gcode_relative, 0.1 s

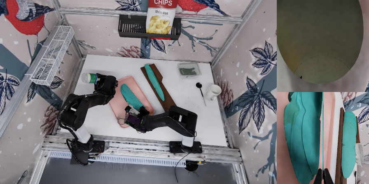R 250 -34 47, 87 -9 -48, 40 -44 81, 2. L 419 280 155, 74 63 -23, -53 34 -77, 62. Camera -151 11 969, 50 -2 -87, 0 -100 2

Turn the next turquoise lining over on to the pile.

T1 G91 G1 X0.0 Y0.0 Z0.0 A0.0 B0.0 C0.0 S1.5
T2 G91 G1 X0.0 Y0.0 Z0.0 A0.0 B0.0 C0.0 S21.6
